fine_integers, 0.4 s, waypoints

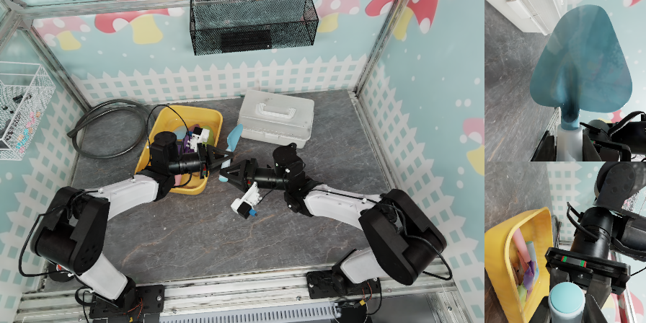R 280 2 182, 27 94 -19, 5 18 98, 27. L 338 -6 179, 17 -97 -17, -1 -17 98, 20. Camera -82 -26 845, 52 -2 -85, -8 -100 -2
27971,202,18182,3143,22695,18786,2696,33793,-556,17894,17406,1130,1608,1955

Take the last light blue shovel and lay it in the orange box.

27529,-856,18211,3217,22824,18707,5010,34764,3494,17323,18243,1482,2857,0
